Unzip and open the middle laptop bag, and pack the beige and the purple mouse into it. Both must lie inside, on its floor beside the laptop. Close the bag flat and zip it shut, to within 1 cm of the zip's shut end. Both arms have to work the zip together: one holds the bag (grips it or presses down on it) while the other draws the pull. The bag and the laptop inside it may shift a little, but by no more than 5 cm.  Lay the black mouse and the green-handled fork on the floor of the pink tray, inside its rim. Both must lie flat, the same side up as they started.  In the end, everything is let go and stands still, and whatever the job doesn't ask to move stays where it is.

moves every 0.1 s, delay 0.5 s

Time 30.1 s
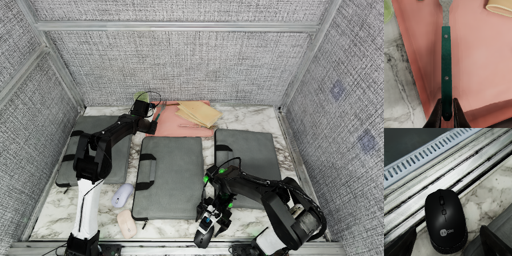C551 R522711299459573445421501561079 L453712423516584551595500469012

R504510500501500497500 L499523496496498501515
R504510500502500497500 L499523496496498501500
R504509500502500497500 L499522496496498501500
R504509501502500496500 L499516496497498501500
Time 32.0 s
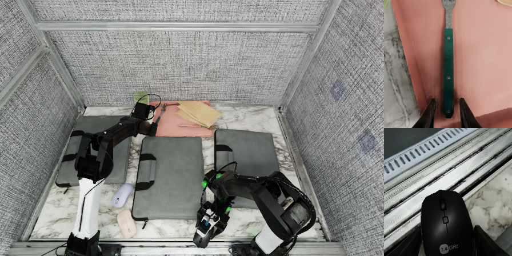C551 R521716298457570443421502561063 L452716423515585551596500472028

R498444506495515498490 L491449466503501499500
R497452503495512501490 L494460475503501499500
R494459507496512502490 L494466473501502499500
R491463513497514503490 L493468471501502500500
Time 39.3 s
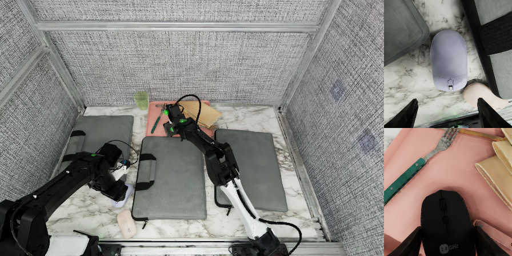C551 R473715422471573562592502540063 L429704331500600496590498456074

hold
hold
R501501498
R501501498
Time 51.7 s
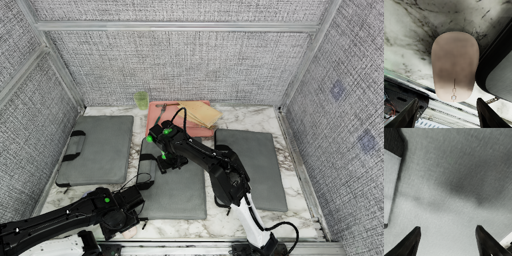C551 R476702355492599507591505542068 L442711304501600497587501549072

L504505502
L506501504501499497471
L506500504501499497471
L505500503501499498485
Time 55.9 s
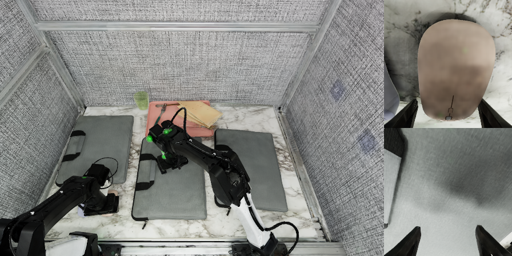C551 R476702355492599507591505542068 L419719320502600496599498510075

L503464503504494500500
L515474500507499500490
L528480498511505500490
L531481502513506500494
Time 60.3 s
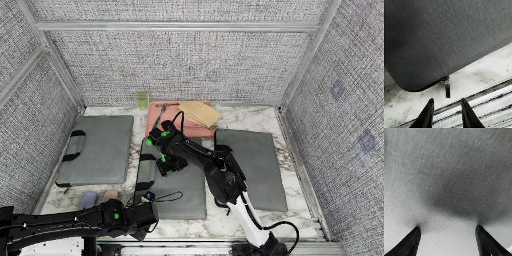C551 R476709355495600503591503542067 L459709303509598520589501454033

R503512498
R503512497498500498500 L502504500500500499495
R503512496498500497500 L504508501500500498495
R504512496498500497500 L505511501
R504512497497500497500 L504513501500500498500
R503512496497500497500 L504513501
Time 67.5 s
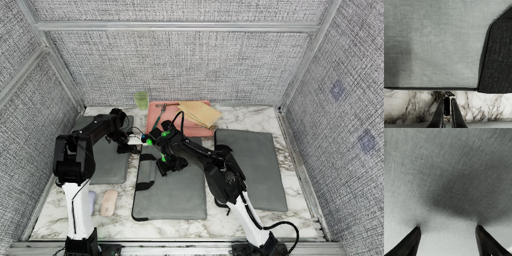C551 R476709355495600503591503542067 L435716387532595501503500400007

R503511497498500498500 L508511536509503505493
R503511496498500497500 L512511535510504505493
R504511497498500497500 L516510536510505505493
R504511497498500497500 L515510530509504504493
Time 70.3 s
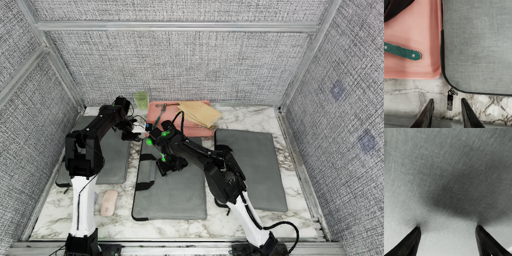C551 R476709355495600503591503542067 L436714406526595516499517401033

R503512497498500497500
R504512497498500497500 L500503499
R503512497498500497500 L499503499
R503512497498500497500 L499503500
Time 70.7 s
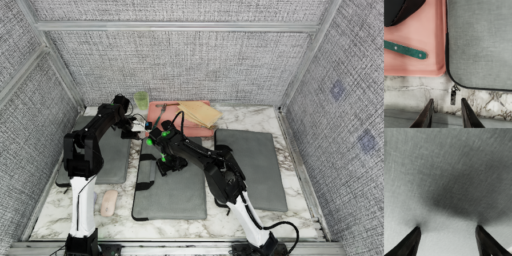C551 R476709355495600503591503542067 L436710406526595519499520402033

R503512497498500497500 L498501500
R503512497498500497500 L498501501
R503512497498500498500
R503512497498500498500
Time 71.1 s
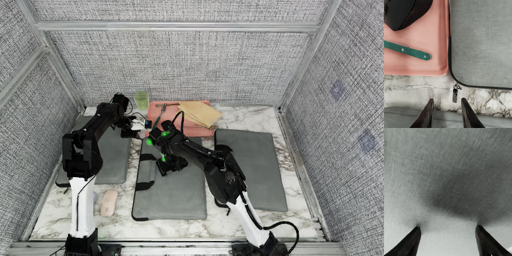C551 R476709355495600503591503542067 L436709406528594520499521402033

R503512497498500497500
R504512497498500497500
R503512497498500497500
R503512497498500497500 L497492493497500501500
R503511497498500497500 L494483487496500501500
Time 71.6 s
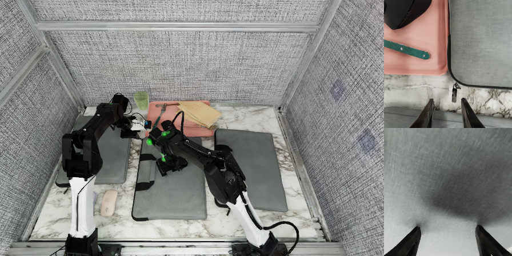C551 R476709355495600503591503542067 L436709406528594520499521402033

R503512497498500497500 L487470488498493500500
R503512497498500498500 L480458492501487500500
R503512497 L483461495503487500500
R503512497498500498500 L482471484500483501505
R504512496498500497500 L481487471495479501505
R504512496498500497500 L479499460491475502507
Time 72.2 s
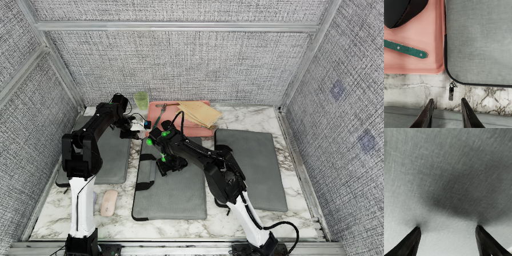C551 R476709355495600503591503542067 L435708405528595517500518402033

R504512497498500497500 L476500461491472502500
R503512496498500497500 L481498476495478503500
R504512496498500497500 L481497477496478503500
R504512497498500497500 L480500473496477503500
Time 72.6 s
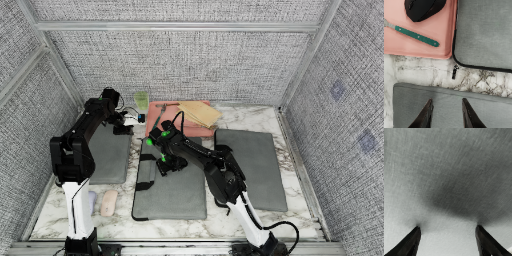C551 R476709355495600503591503542067 L431697402527593523512521403036

R503512496498500497500 L483501476496481503500
R503501497500500499500 L481498475496479503507
R502490498502500501500 L480498474496477503507
R501477499504500504500 L477502463493474503508
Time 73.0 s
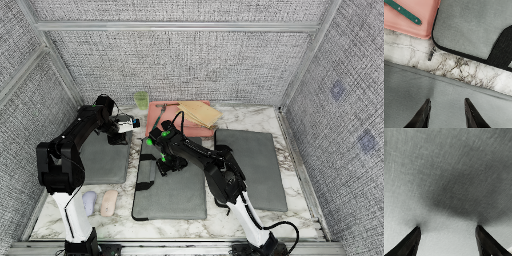C551 R476709355495600503591503542067 L427696390522596519532512406041

R500463500506500507500 L475501460492472503504
R498450501509500509500 L475500460493471503506
R496437502511499512500 L476501458492471503500
R488437503513492514500 L477502456491471503506
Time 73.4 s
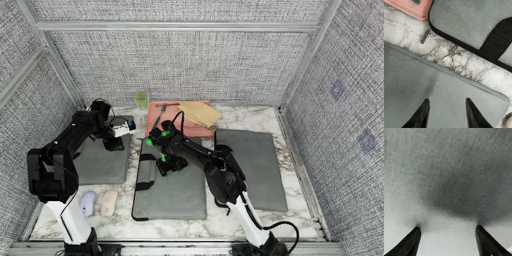C551 R476709355495600503591503542067 L423696382518597518548507413046

R482444501514485514500 L477502457490472504500
R479459497512480511500 L477503456490472504506
R478470493510478509500 L476504454489472504505
R476474491510476509500 L476504453489472504506
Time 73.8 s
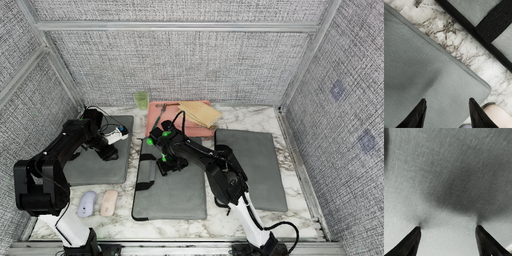C551 R477708355494600504591504542067 L418696372514598516566503425053

R476473490510475510500 L476503453489472504500
R474471490511473511500 L477503453489472504506
R471467489512472512500 L478503452489473503500
R470465489512471513500 L479504453489474503506
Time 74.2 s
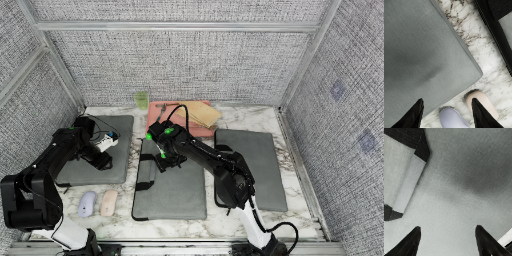C551 R474697354484598512585507552067 L412696359509599512585498447061

R470465488512471513500 L479503454490475503500
R471466487511471513495 L480504459491477504505
R471467487511471513495 L481504464492479504500
R471466486511471513500 L483507472494483504500
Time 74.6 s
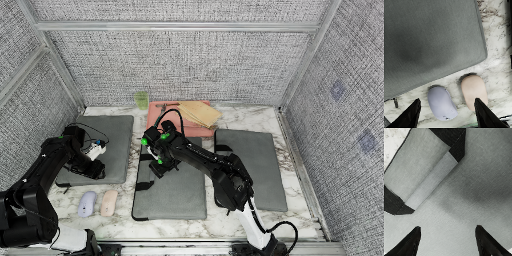C551 R470699350479597511570507571067 L406696347506600507596496472068

R471466486511471513500 L484510477495486504500
R471467485510471513500 L488515482495490503500
R471468485510471512500 L491517487495493503500
R473472487509476511500 L493517491496496503500
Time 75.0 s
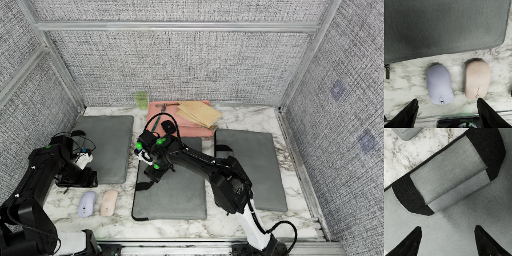C551 R464698345471595509549507587064 L400696337505600503600495496074

R473475489507480510500 L494516494497498503500
R477481493506485509500 L495514493496498503500
R481486496504488507500 L496513493495499503500
R486490498503491506500 L496510493495499503500
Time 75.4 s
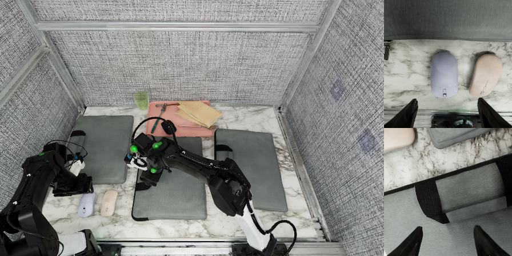C551 R460698341464593505524504597063 L397699331505600501599495509075

R489490499502493505500 L496508493495499503500
R490488499502495505500 L496507493495499503500
R490487499502497506500 L496506493495499503500
R491488500501497505500 L496506493495499503500
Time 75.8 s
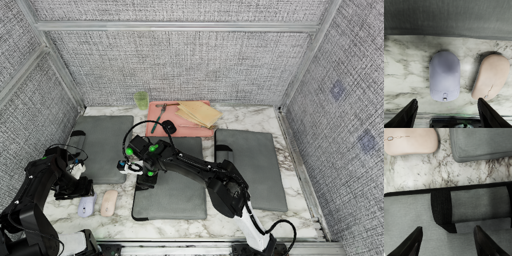C551 R456697338460592502506500600063 L397702330505600500599495511075

R491490499501498505500 L497505494496499502500
R492490499501498504500 L498503496497499501500
R492487499501498505500 L499501498
R492485499502498505500
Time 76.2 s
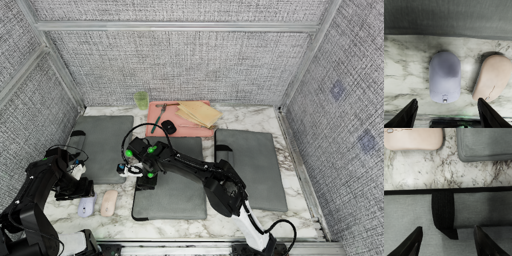C551 R456700337462592500502501600063 L397703330505600500599495511075

R492484499502498506500
R492484499502498506500
R492484499502498505500
R494485499501498505500
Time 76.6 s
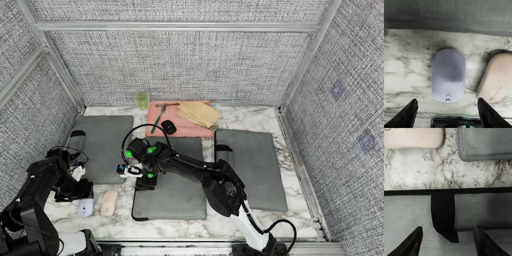C551 R456702337462593499501501600063 L396705329503600497599497512075

R495485499501498504500
R496486500501499504500
R497486501502500503500
R497487501502500503500
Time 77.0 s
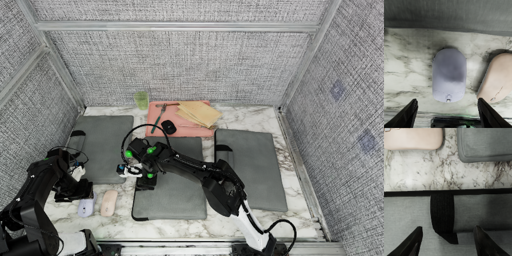C551 R455702337461592500501501600063 L396705329503600496599498512075

R498488501
R498491502
R499495501
hold
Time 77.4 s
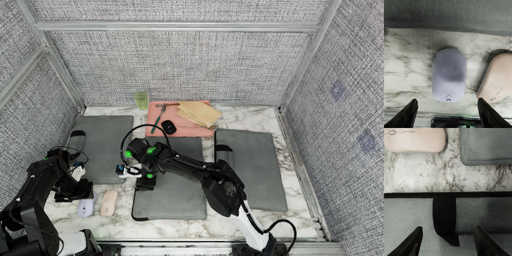C551 R454701337460592499500501600063 L396705329503600496599498512075

R501503500
R501503500
R501503500
R501503500
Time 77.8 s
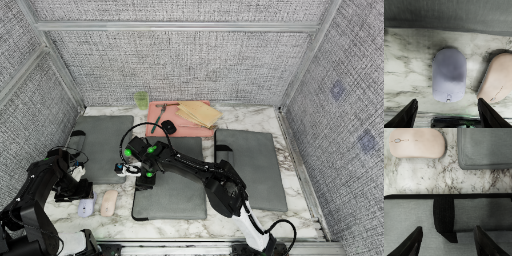C551 R454698337458591500499500600063 L396705329503600496599498512075

R502503500
R501503500
R501503500
R501502500
R501502500
R501510499499500498500 L501507502501502501500
R501518498498500496500 L501514504502505501500
R501527497497500494500 L500520505503504501500
R501536496496500493500 L499525505503503501500
R502542496495500491500 L500526504503503501500
R503543497495501491500 L500526503502503501500
R504538498496501492500 L502525498500502500500
R504533498497501493500 L504524492497502499500
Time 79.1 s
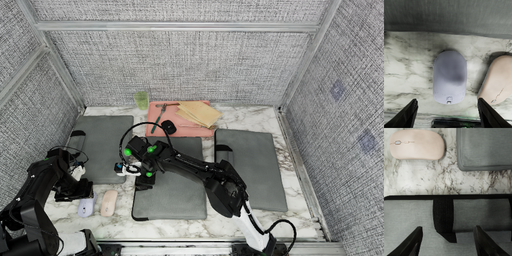C551 R453698337457590500499499600063 L396706330502600498599498512075

R504531498497501493500 L504517492498502499500
R504532498497501493500 L503510494
R505528499497501494500 L502506497500502500470
R504522499498501495500 L502505497500502500470
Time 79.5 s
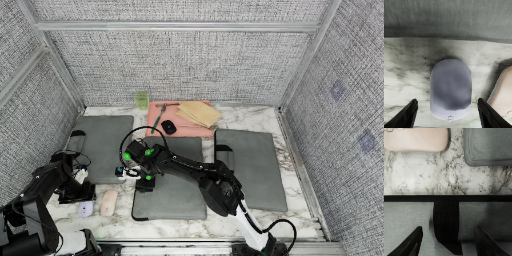C551 R453705336462592497499503600063 L395713330502600498599498511075

R504519499498501495460 L502505497499502500484
R503516500498501496460 L502505496499502500489
R504517498498501495476 L502505496499502500489
R504517499498501495487 L502505496499502500489
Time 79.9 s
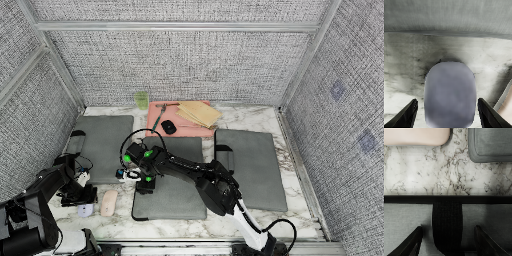C551 R454708336464593496499504600063 L396717329503600496599498511068

R503505499498500500487 L505494491496501499490
R501492499498500505487 L508484486494501498490
R501475499498499512490 L511470488494499497490
R500458497498498518490 L511457492495497496490
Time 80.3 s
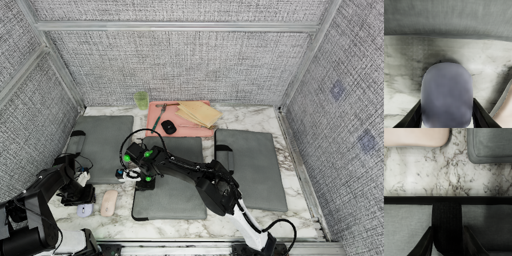C551 R453708336463593496499503600035 L396717329503600497599498510057

R503446497498498521490 L514453511501496496490
R507441498497498523490 L518456523505495495490
R510444498497498522490 L527469528504496492490
R511449498497498521490 L531479531503497490490
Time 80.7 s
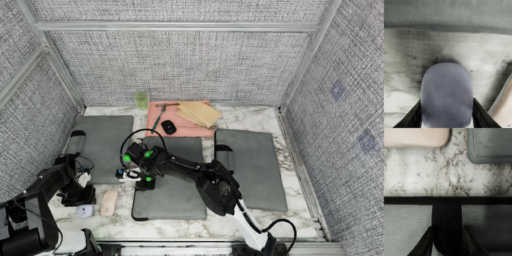C551 R453708336462592496498503600035 L397716327504600494600497509057

R507462498498498517490 L526489523501497490490
R510467499498498515490 L528493523500497490490
R514467499498499515490 L530492526501498489490
R511472499498499512490 L526492524501498491490
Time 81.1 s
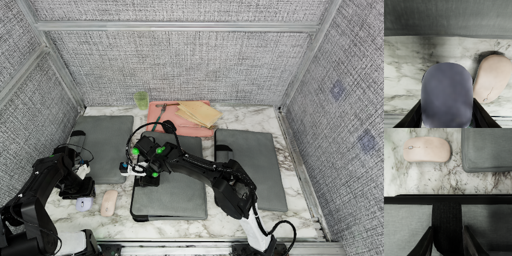C551 R457694335447584495497504600035 L400704332505600496600495508057

R513476500499500509490 L528492527501498491490
R512483502499501506490 L529492529501498490490
R509489501499501505490 L524492525502498492490
R506493501499501503490 L525492526502498491490
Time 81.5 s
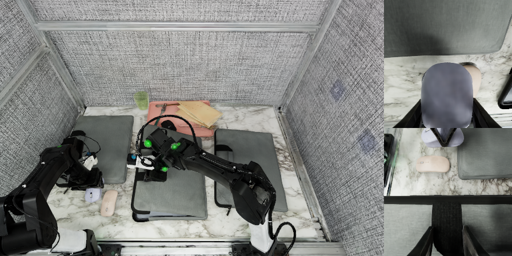C551 R462683336435576495497504600035 L408701339513599497599488507057

R504497501 L526492526502499491490
R502499501 L528492530502500491490
R502499501 L528493528502500491490
R502499501 L519493519501498493490
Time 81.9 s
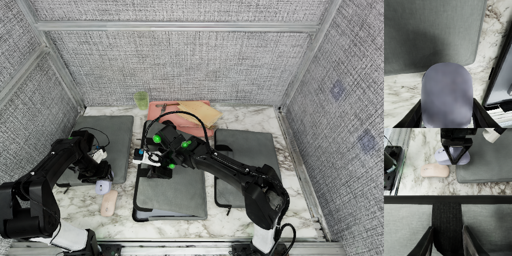C551 R466677336429570495497504600035 L416701347520598496598480505057

R502499501 L517493517501498494490
R502499501 L516492517501498494490
R502499501 L514493515501498495490
L514493515501499495490
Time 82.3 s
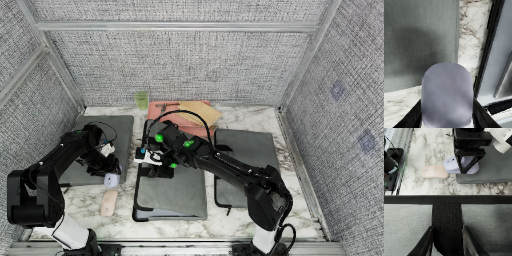C551 R466676336428569495497504600035 L423701354526597496597474503057

L512493513501498495490
L512493513501498495490
L512493512501498495490
L512493512501499496490
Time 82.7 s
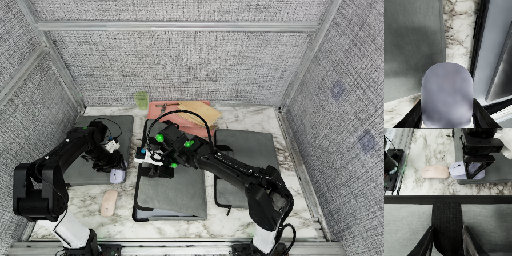C551 R466676336427569495497504600035 L427701358529596496596471502057

L511493512501499496490
L510494512501499496490
L510494512501499496490
L508494510501499496490
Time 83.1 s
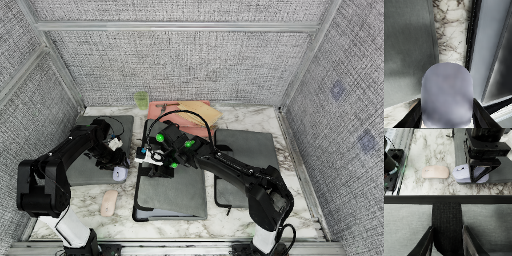C551 R467676336427568495497504600035 L429701360531595496595469502057

L507493508501498497490
L506493507501498497490
L505493506501498497490
L505493506501498497490
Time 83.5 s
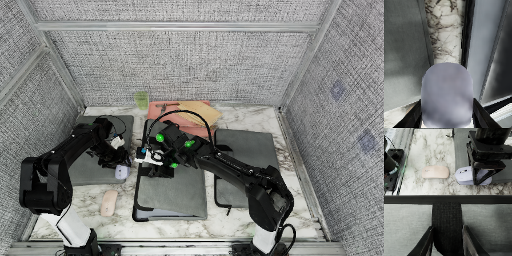C551 R467676336427568495497504600035 L431701362532595496595468501057

L505493506501498497490
L505494505
L503497502
L502499500
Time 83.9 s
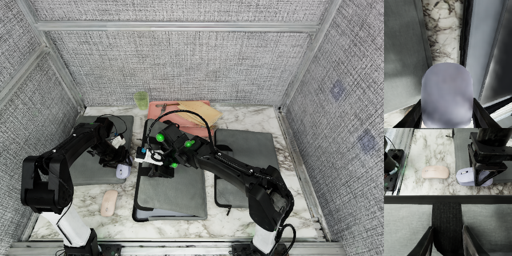C551 R467676336427568495497504600035 L432701363533594496594467501057

hold
hold
hold
hold
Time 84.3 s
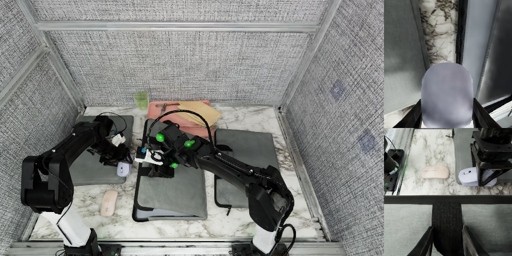C551 R467676336427568495497504600035 L433699365535594498594465501057

hold
hold
L509504503501499500490
L518507506502498500490
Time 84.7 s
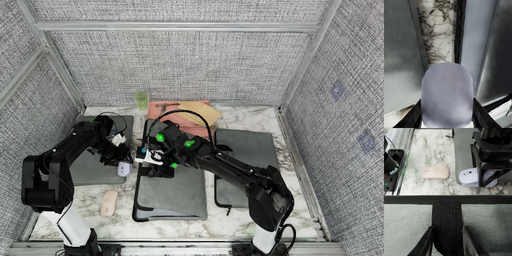C551 R467676336427568495497504600035 L433699365536593497593464502057

L528511508502497500490
L533515508502497500490
L532519505501498500490
L531522502501499501490
L523522501
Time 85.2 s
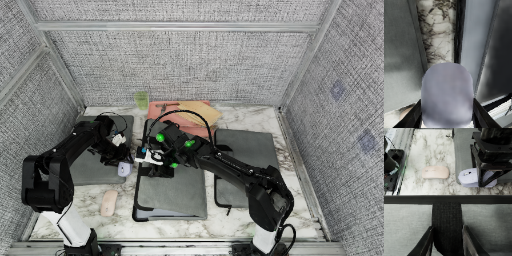C551 R467676336427568495497504600035 L434699365536593497593464503057

L516521502501499501490
L508521504
L506521503
L504522499500500501490
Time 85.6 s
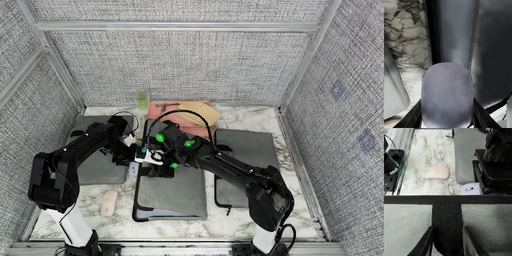C551 R467676336427568495497504600035 L446702366536593498593464501057

L501523495499500502490
L499517496
L499512497
L498508499501500501514
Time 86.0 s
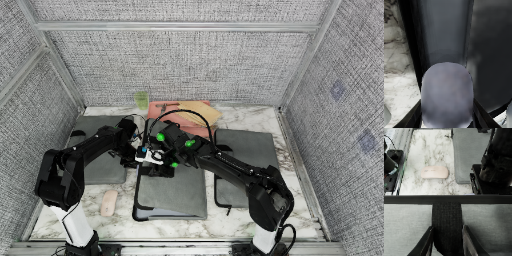C551 R467676336427568495498504600035 L452707366536593497593464501057

L497507499501500502513
L497507498500500502510
L497507497
L497506498
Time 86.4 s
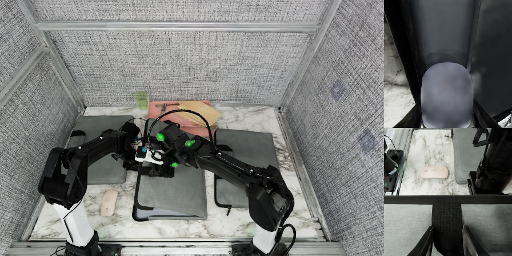C551 R467676336427568495498504600035 L453711365536593496593464501057

L497505499
L498503500
L498502500
hold
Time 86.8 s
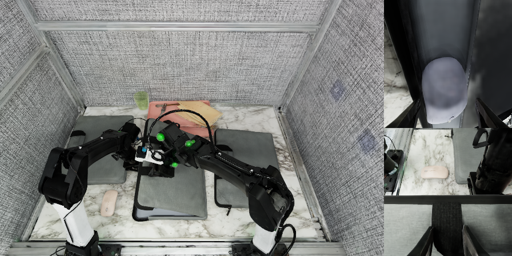C551 R467676336427568495498504600035 L453712365536593496593464501068

hold
L495492495498501500500
L490483491496501500500
L484472489496503500500
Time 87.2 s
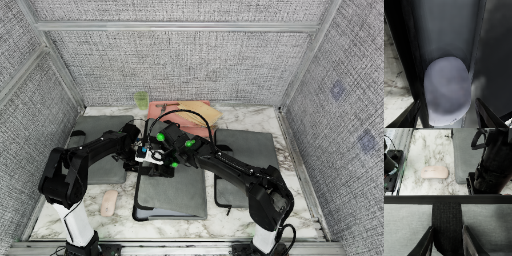C551 R467676336427568495498504600035 L452713365535594496594465501068

L482461490498505500500
L472456497502505500500
L465456499504506500500
L468464500504505500500
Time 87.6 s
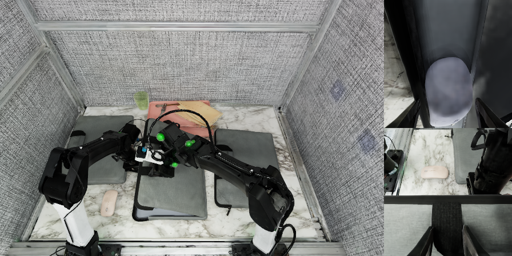C551 R467676336427568495498504600035 L452713364534594496594466501068

L464473494504501503500
L462478489503498506500
L456478486504494509500
L466482488503495507500
